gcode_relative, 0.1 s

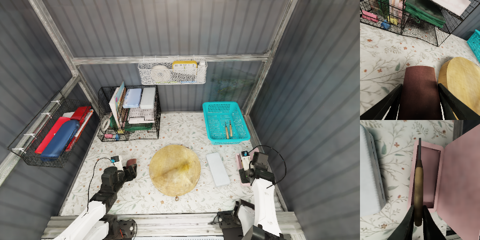R 181 -395 82, 37 -19 -91, -3 -98 19, 14. L 281 244 86, 82 -18 -54, 0 -95 32, 66. Camera -100 -36 899, 65 -3 -76, -8 -100 -3

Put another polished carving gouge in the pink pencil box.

T1 G91 G1 X0.0 Y-3.2 Z-1.0 A-0.2 B-0.2 C-0.5 S0.0
T2 G91 G1 X0.0 Y0.0 Z0.0 A0.0 B0.0 C0.0 S50.1
